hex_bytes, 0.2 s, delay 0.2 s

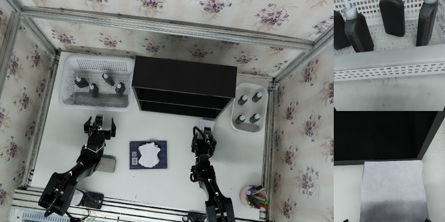R 193 1428 208, 16 59 79, 98 -4 -18, 66. L -297 1403 282, 0 41 91, 99 13 -5, 94. Camera 1481, 1 97 23, 100 -1 0

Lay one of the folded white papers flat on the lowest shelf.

8097FC8447FD7F4800536800800800800800800016
